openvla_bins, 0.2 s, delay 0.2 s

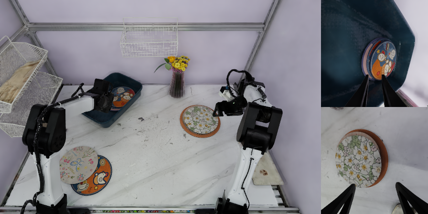R 310 36 944, -34 43 84, 92 -3 39, 83. L -279 -24 999, -4 1 100, 27 -96 2, 25. Camera 824, 0 -64 -76

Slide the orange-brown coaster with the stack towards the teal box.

127 124 140 131 121 126 231 128 128 128 128 128 128 70
